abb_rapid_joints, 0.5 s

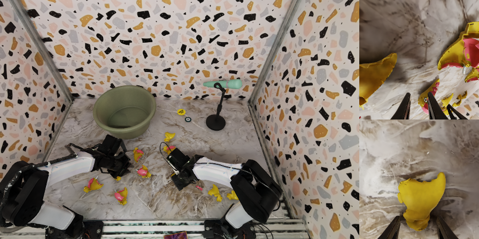R joints 46 86 43 -34 2 10, 195 -114 18, 19 13 -97, 58 -81 0, 49. L joints -26 84 40 -23 17 -77, 250 128 37, 22 -43 -88, 68 -58 45, 22. Camera -161 -72 876, 65 -4 -76, -2 -100 3
T_ROB_R: MoveAbsJ [45.7,86.0,42.8,-34.2,1.9,10.0], vmax, fine, tool0;
T_ROB_R: g_MoveTo 48.6;
T_ROB_L: MoveAbsJ [-25.8,84.2,40.4,-23.2,16.8,-76.9], vmax, fine, tool0;
T_ROB_L: g_MoveTo 22.3;

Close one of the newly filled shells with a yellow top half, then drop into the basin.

T_ROB_R: g_MoveTo 49.5;
T_ROB_L: MoveAbsJ [-35.7,84.8,42.5,-23.0,2.6,-87.7], vmax, fine, tool0;
T_ROB_L: g_MoveTo 22.6;
